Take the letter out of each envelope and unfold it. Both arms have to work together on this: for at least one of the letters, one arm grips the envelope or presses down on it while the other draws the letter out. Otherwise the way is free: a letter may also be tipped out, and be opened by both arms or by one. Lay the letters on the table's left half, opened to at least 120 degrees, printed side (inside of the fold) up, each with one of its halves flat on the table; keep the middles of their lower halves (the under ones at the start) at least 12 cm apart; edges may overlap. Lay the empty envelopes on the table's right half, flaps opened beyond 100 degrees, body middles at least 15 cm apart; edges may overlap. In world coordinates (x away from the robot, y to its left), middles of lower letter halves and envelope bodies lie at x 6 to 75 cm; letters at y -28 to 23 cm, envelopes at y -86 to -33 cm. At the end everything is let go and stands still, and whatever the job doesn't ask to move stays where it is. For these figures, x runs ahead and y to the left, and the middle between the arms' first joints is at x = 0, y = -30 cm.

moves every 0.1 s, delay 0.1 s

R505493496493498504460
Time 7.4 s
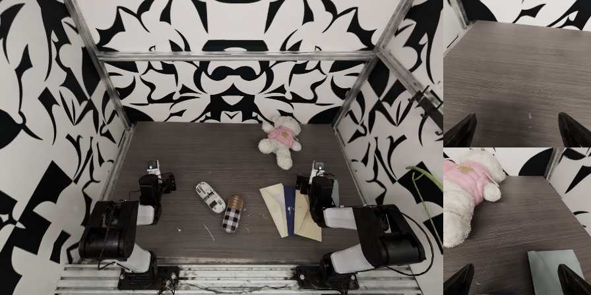C551 R601702379526543586596486478089 L437705381492545589599496511088

R510487491487496508460
R514480489481495512463
R511484487477493514483
R507502480470491515491
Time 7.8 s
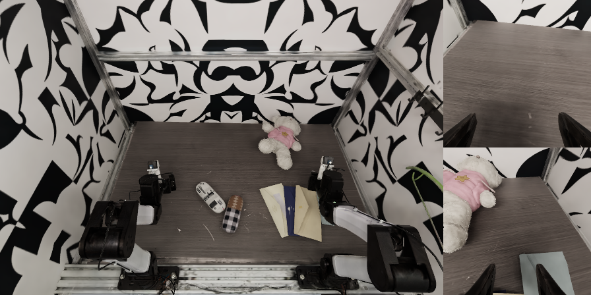C551 R606692379523549584597491478037 L437705381492545589599496511088

R503515474467489516500
R501519472467488516500
R500518473468488517500
R499517475469488517500
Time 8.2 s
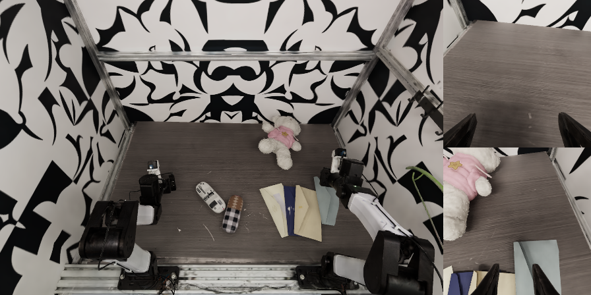C551 R612691376511570571599501484033 L437705381492545589599496511088

R499515475470488517500
R499512475472488517500
R499509474473489518500
R498508474473489518500
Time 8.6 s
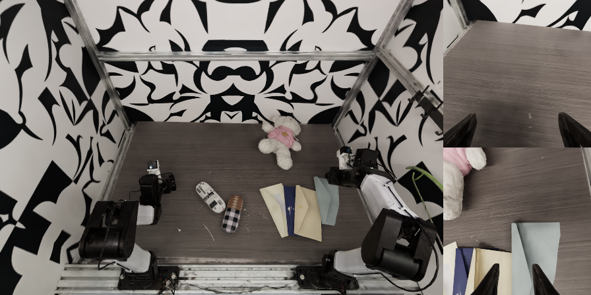C551 R617693373495586551599512490033 L437705381492545589599496511088

R497506474473489518500
R493504477480491515500
R492503476481492514500
R492501477482493514500
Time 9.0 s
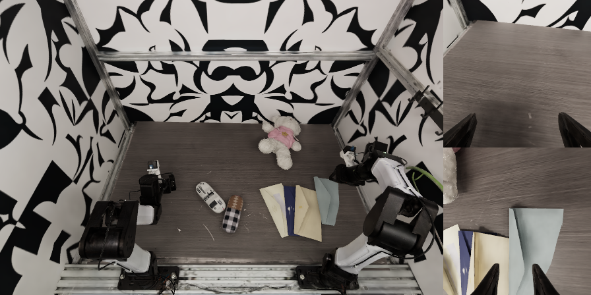C551 R620695371481593532597522493033 L437705381492545589599496511088

R496500481481493514500
R497500481481494514500
R496500479481494514500
R495499478480494515500
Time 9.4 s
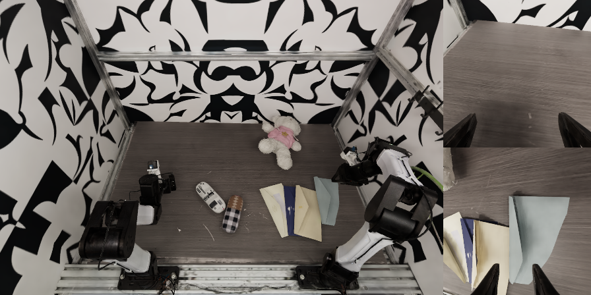C551 R622696369472594518595529494033 L437705381492545589599496511088

R493498480485495512500
R490497482489496510500
R487496482492497508500
R489496486494498507500
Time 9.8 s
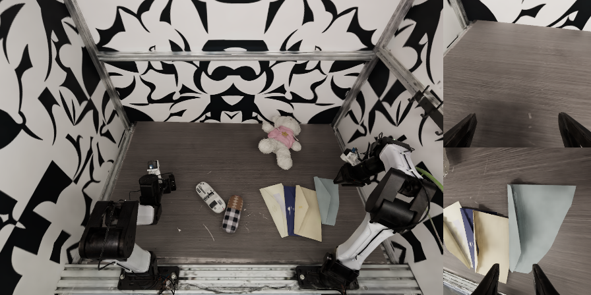C551 R623697367466594507594535494033 L437705381492545589599496511088

R491496489495499506500
R491496490495499506500
R493497491496500505500
R495498493496500504500
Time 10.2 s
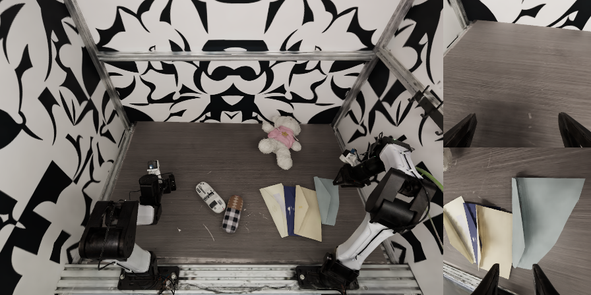C551 R621696365463593504593537494033 L437705381492545589599496511088

R497499495497500503500
R498500498
hold
hold
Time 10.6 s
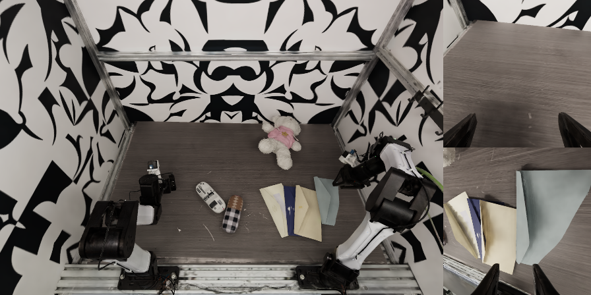C551 R620696364460592502591540493033 L437705381492545589599496511088

hold
hold
R501515498501501504500
R502529495501501509500
R501531494501501509500
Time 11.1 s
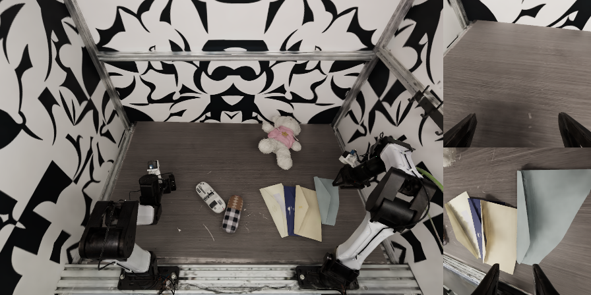C551 R620697363458591502591542492033 L437705381492545589599496511088

R500534496502501511500
R498531500504501511500
R498523501504500509500
R497521501504500506500
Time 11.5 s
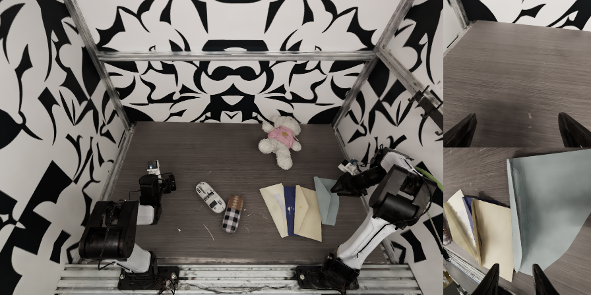C551 R621706361449586502585551490033 L437705381492545589599496511088

R494517502504499504500
R489516502503500502500
R486516502
R486514502
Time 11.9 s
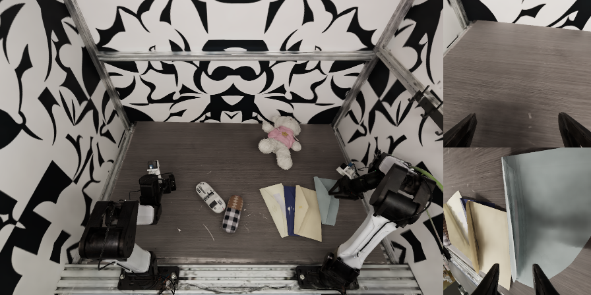C551 R620711361444583504582556491033 L437705381492545589599496511088

R486510504
R487506505
R487504504
R487502503
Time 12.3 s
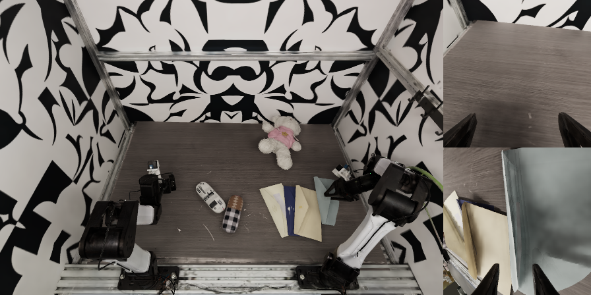C551 R616715361444582504582557491033 L437705381492545589599496511088

R487501503
R488500503
R491498503
R494496503
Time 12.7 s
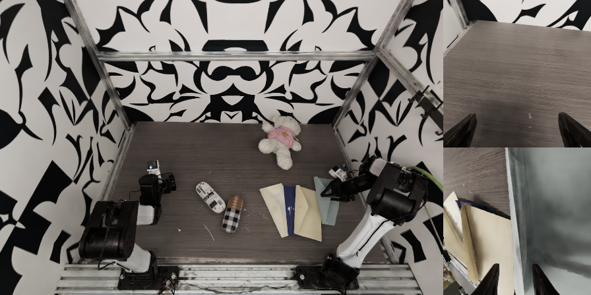C551 R614716361443582503582557490033 L437705381492545589599496511088

R496495503
R496495502
R496495502
R496495502
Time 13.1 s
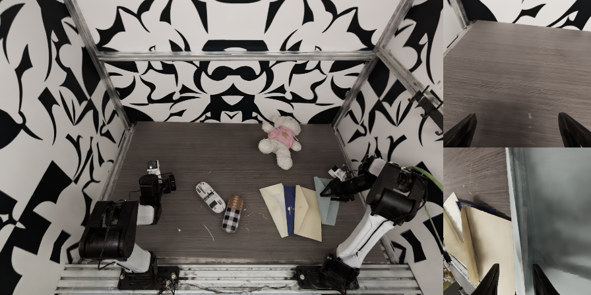C551 R613716362443582504582557490033 L437705381492545589599496511088

R496496502
R497498501
hold
hold
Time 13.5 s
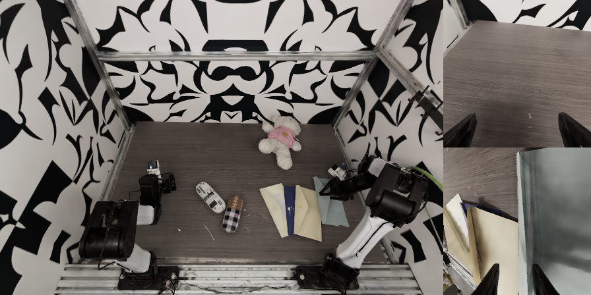C551 R612715362444583505582556491033 L437705381492545589599496511088

hold
hold
R500500499500499500468 L513503494502503502500
R500500499500499500468 L527507488505506504500
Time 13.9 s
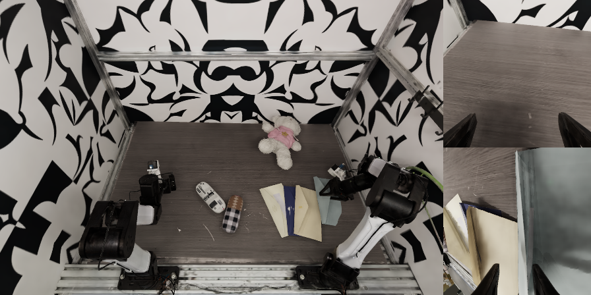C551 R612715362444583505582556491023 L437705381492545589599496510088

R500500500500499500488 L528508487505507505500
L526497487506505506500
L524478490509503506500
L521473492509502505500
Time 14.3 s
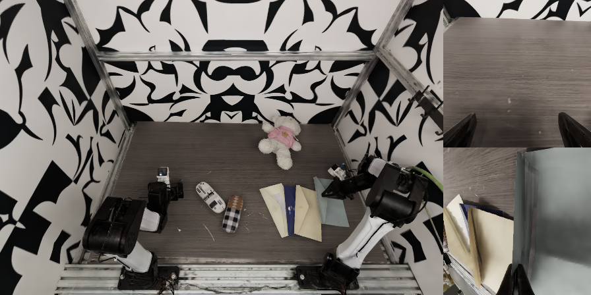C551 R612715362444582506582557491000 L448709376500543590600500500088

R502490499499502501500 L525467489509502505500
R503478498500505501500 L525468485506502506500
R503459499501507504500 L529470480504503508500
R503442501503510507500 L528472478503503509500
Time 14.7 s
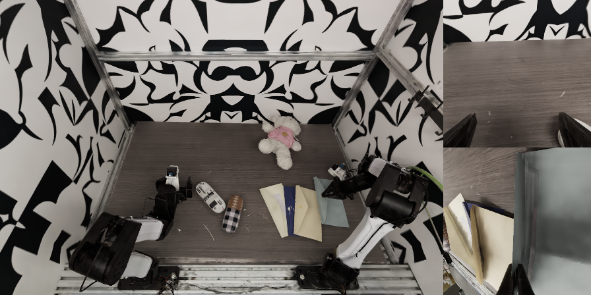C551 R612713362444582506582557490001 L460695373507531595600502492088

R503431504505512512500 L523475480502502510500
R499428503505514517500 L522473483502502511500
R487437502503515518500 L510480491501499509500
R476445502501515519500 L501489497499497507500
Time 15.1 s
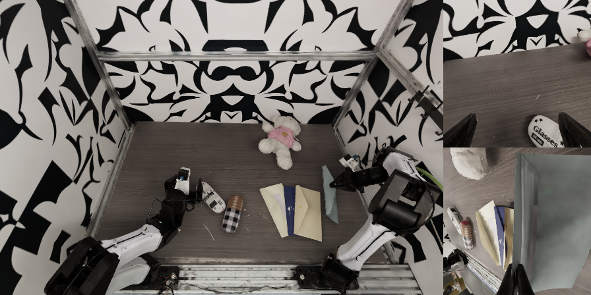C551 R614694364439577518577563487001 L472685366514525596598508484088

R471453503500515517500 L492501500497496506500
R465461505500516516500 L493503500498496504500
R459469506500516516500 L495499501499497503500
R456474507500516516500 L496497501500497502500
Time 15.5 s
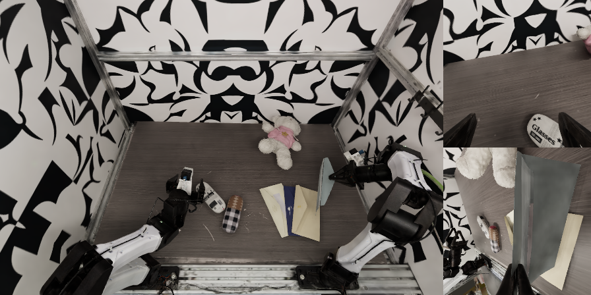C551 R606681364433569528566573479001 L472684366511527596598512485088

R472482510501513512500 L497496501
R473487511502506510500 L499495501
R469493510502500509500 L499496501
R464497506502496509500 L500498501
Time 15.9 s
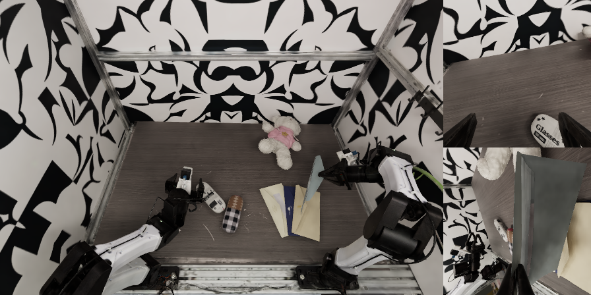C551 R595676364429562533557578474001 L471684366509527596598514487088

R461495503503494508500
R461493502504494508500
R459493501505493508500
R458493501505492508500
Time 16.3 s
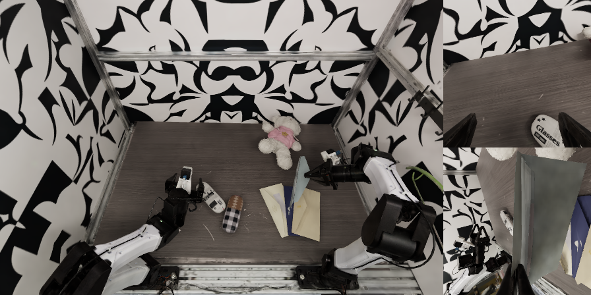C551 R580677363422557525553582479001 L471684366508527596598514487088

R458494502505492508500
R459494503505492508500
R458494504505493509500
R458493507505495509500
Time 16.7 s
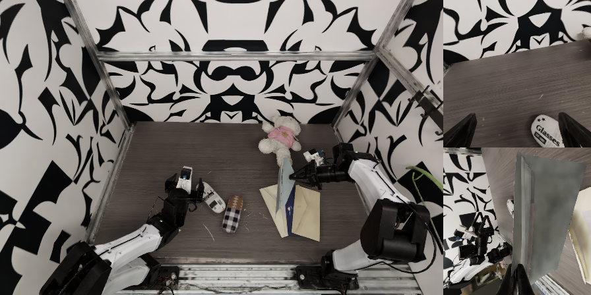C551 R566677361416552517550585486001 L471684366508527596598514487088

R463492509505496508500
R465491518505499507500
R465491526505501507500
R468492527504502507500
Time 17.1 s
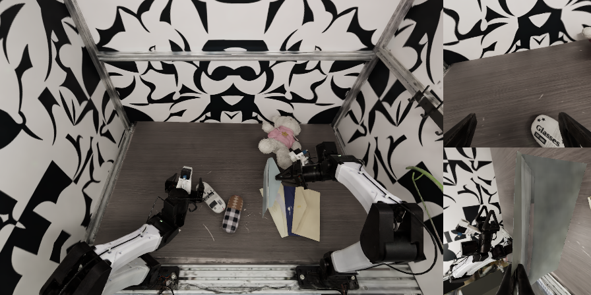C551 R553677362413547512546588490001 L471684366508527596598514487088

R469495533504503507500
R470498540503504506500
R469499543502503506500
R468496547504503505500
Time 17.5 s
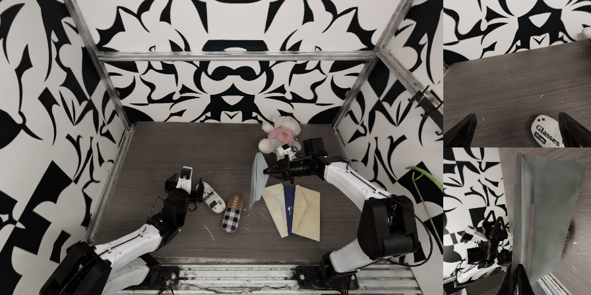C551 R542677368410543511542590490001 L471684366508527596598514487088

R469490551506504505500
R468488552508504505500
R478490541507504504500
R476491539506504504500
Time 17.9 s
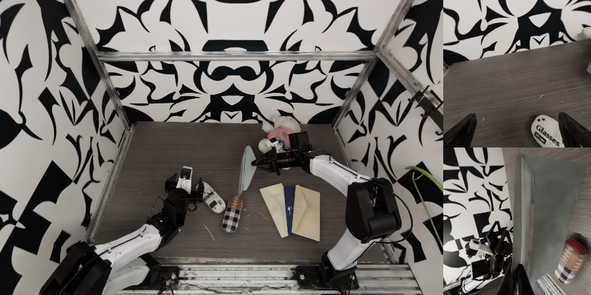C551 R532678378409539511538592489001 L471684366508527596598514487088

R473492539506503504500
R467492542507503504500
R463493540504502504500
R462492538501502504500
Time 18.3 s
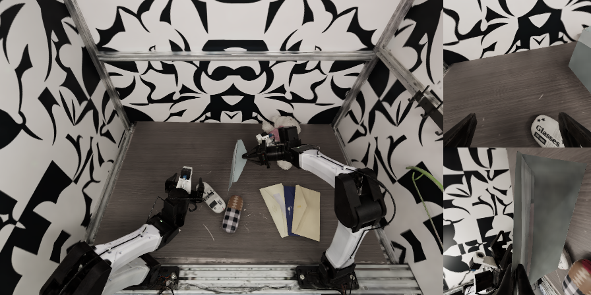C551 R523678386408537511536593489001 L471684366508527596598514487088

R464491535499502504500
R463493533498502504500
R462495531496501504500
R462497530496501504500
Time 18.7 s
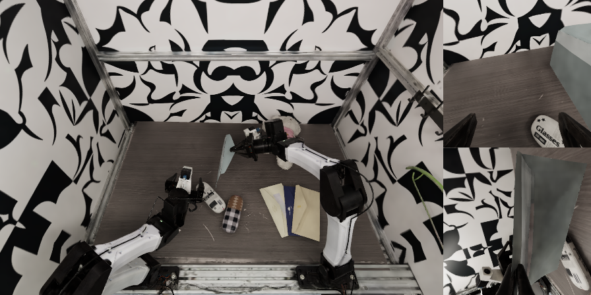C551 R511676394407535508533593486001 L471683366508527596598514487088

R461498528495501504500
R462500525493501504500
R463500524493501503500
R474501519495502502500
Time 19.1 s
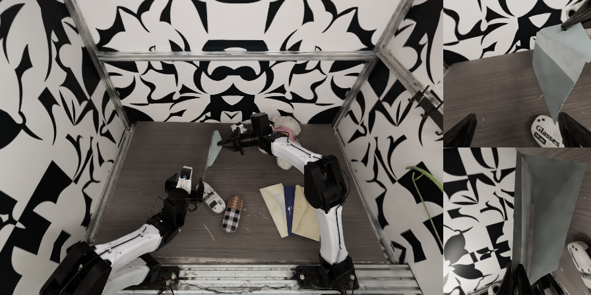C551 R498676401405531504530593481001 L471683366508527596598514487088

R479502516496502502500
R482502515496502501500
R481502517497502502500
R482503515498501502500
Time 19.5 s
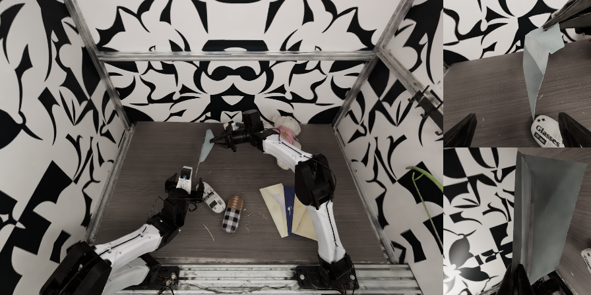C551 R491675403405530501529593476001 L471684366508527596598514487088

R485504512
R488504512499502501500
R489503511499502501500
R489502512
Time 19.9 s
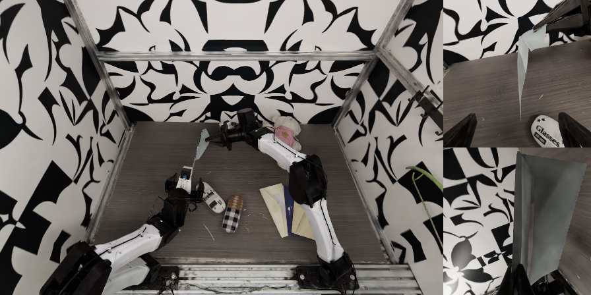C551 R487676405404529500528592473001 L471683366508527596598514487088

R489503512500502501500
R490504511
R493505510
R496505510
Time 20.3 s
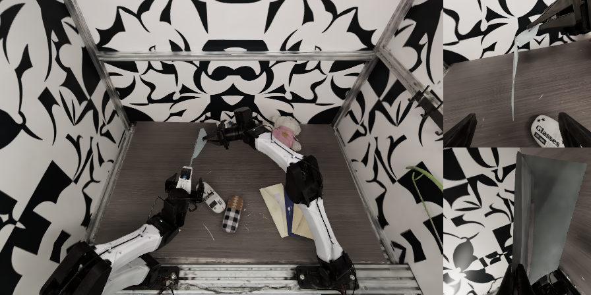C551 R484675406404529499528592472001 L471683366508527596598514487088

R497504510
R498504510
R498504510502502501500
R498504510502502501500
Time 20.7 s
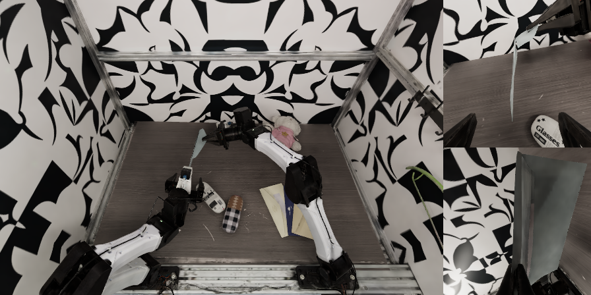C551 R484675406404529499529591471001 L471683366508527596598514487088

R498503509502502502500
R499500507502501502500
R499497505503501502500
R500497503
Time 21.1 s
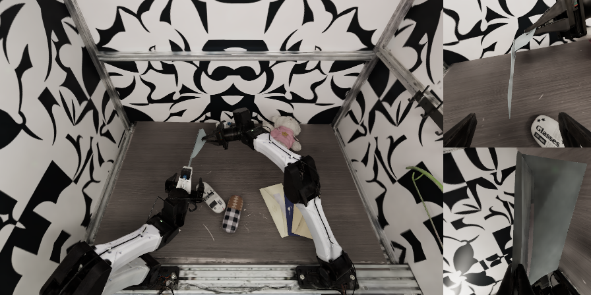C551 R483677407404529500528591471001 L471683366508527596598514487088

R501498502
hold
hold
hold
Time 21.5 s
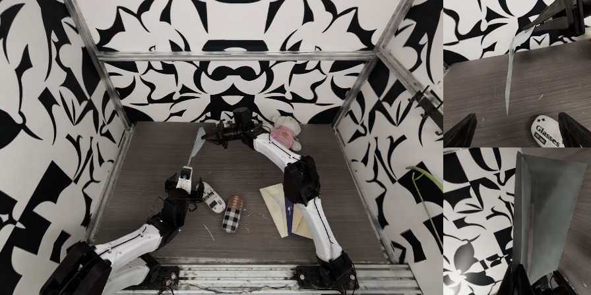C551 R483676408404528501526593473001 L471683366508527596598514487088

R501502499
R501502499
R501502499
hold
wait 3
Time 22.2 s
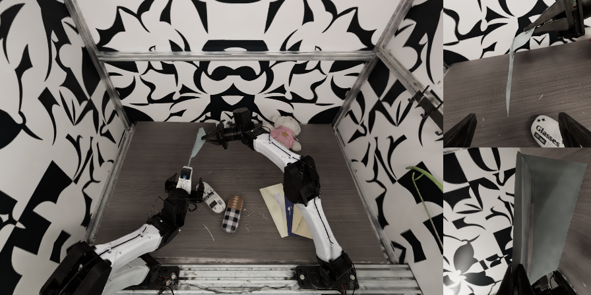C551 R483677408404528501527592472001 L471683366508527596598514487088

hold
L500503509
L501505519
L500506526
L501501525
L501496521504502498500
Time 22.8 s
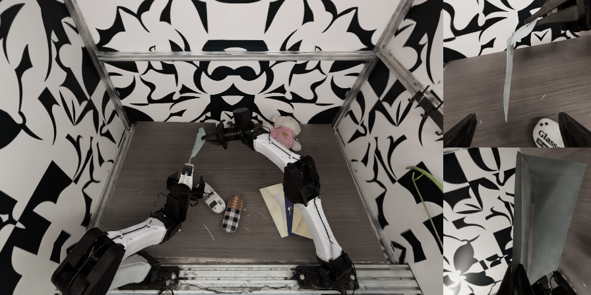C551 R483677408404528501527592472001 L471687371507530595598514488088

L502494513504502499500
L501495511503501499500
L501497510
L500499511
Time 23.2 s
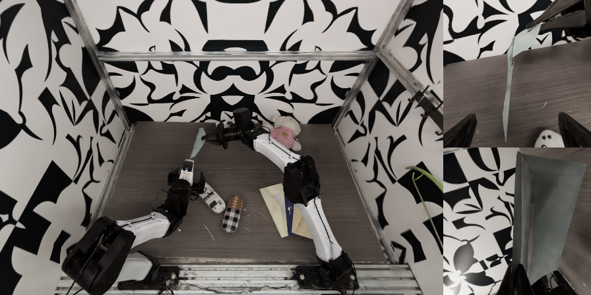C551 R483677408404528501527592472001 L471687376509528596598513487088

L499500510
L499500510
L498500510
L498501508
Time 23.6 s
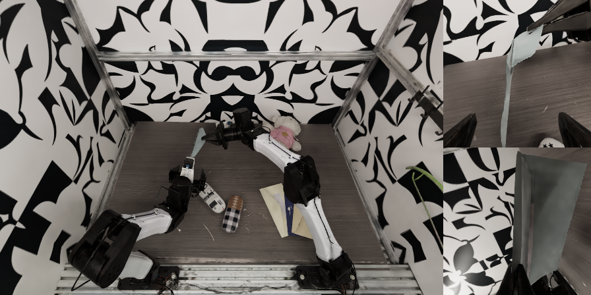C551 R483677408404528501527592472001 L472687379509528596598513487088

L498500505
L498499502
L498498502
L498499501
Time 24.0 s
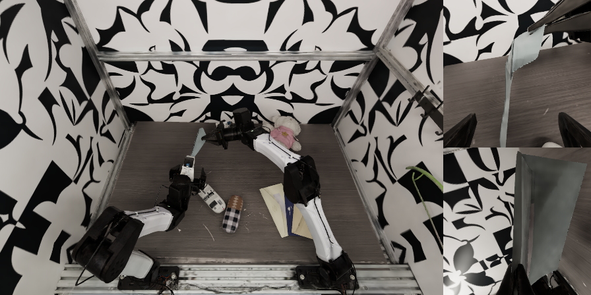C551 R483677408404528501527592472001 L472688380509527596598513487088

L498499501
L498500501
hold
hold
hold
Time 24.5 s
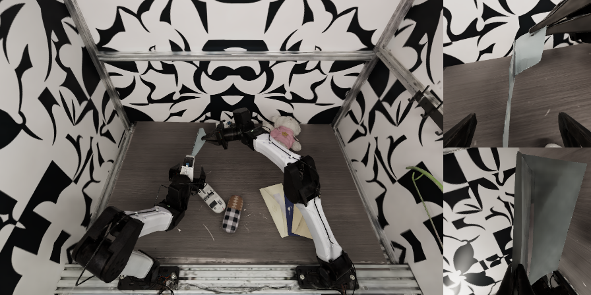C551 R483677408404528501527592472001 L471687381509527596598513488088

hold
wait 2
L500500500500500500460
L500500500500500500460
L500500500500500500460
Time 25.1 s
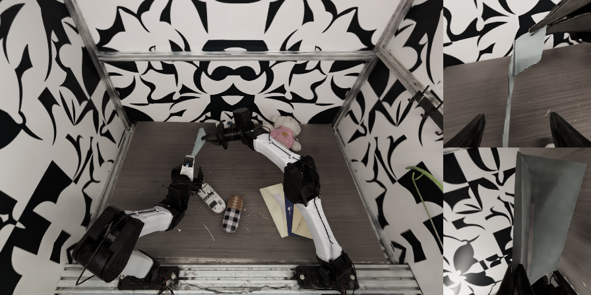C551 R483677408404528501527592472001 L471687381508527596598514488059

L500500500500500500460
L500500500500500500461
L500500500500500500481
hold
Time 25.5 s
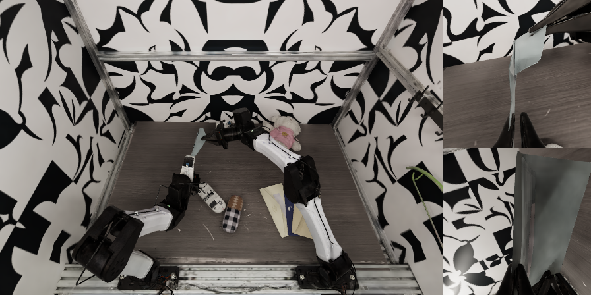C551 R483677408404528501527592472001 L471687381508527596598514487005

hold
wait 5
R500500499 L496501500501502508496
R500502499500499499500 L493502500501504516496
R500504498 L489503500502506522496
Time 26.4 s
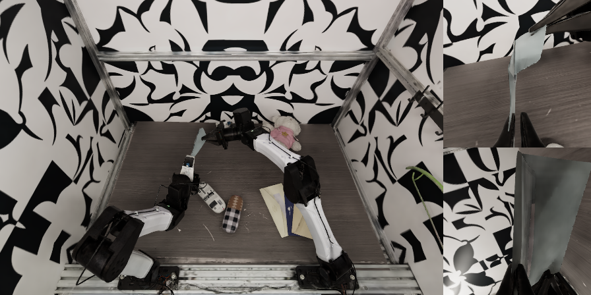C551 R483677408404528501527592472001 L471687381508527596598517487005

R500506498 L487504499502507525496
R500507497500499498500 L487504497502508527496
R500509496 L487505496502508528496
R499509495 L487504496502508529496
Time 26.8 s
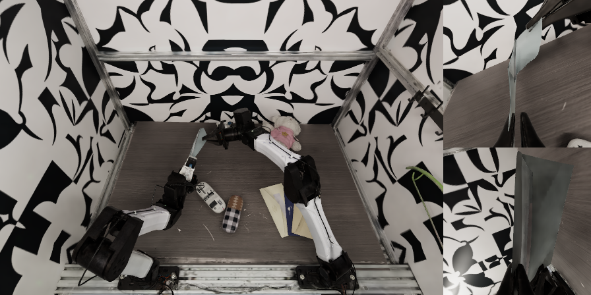C551 R484678408404529501528592472001 L468688382509526596590538481005

R499510495499499498500 L488503496501508530496
R499508495 L489500496502508530496
R499506495500499498500 L489498497502508529496
R499507495 L490498497502508529496
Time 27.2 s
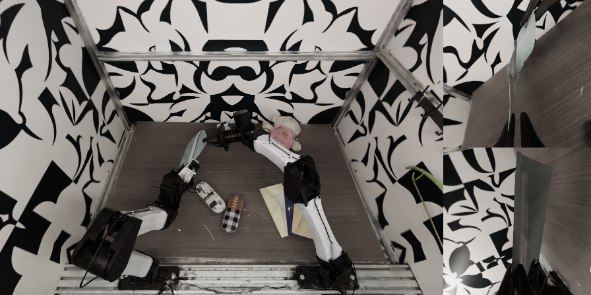C551 R484681408405531501529591472001 L464688382509527596575562476005

R498507495 L491498497502508529496
R499508495499499498500 L492498497501508529496
R498507495 L493497497501508529496
R498506495 L494495497502508529496
